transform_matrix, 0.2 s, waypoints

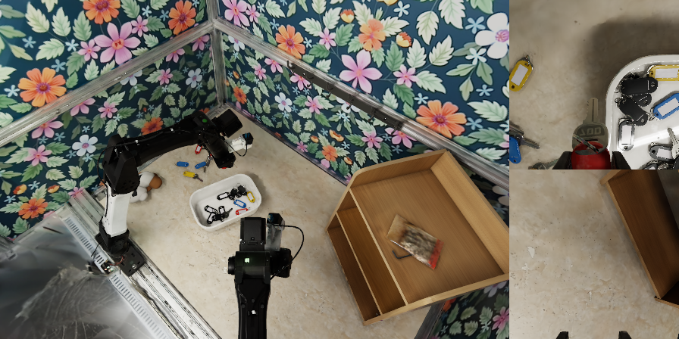R 292 -155 214, 55 -17 -82, 38 -82 43, 33. L 447 219 146, 26 -6 -96, -37 -93 -4, 23. Camera 60 -259 1010, 41 37 -83, 67 -74 0
right matrix: 0.739 0.384 0.554 0.292 0.551 -0.818 -0.168 -0.155 0.388 0.429 -0.816 0.214; gripper: 0.033
left matrix: 0.890 -0.374 0.263 0.447 -0.371 -0.927 -0.062 0.219 0.267 -0.042 -0.963 0.146; gripper: 0.023

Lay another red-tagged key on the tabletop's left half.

right matrix: 0.743 0.385 0.547 0.292 0.548 -0.820 -0.166 -0.155 0.384 0.423 -0.821 0.215
left matrix: 0.743 -0.652 0.152 0.484 -0.643 -0.758 -0.105 0.263 0.184 -0.020 -0.983 0.121; gripper: 0.019
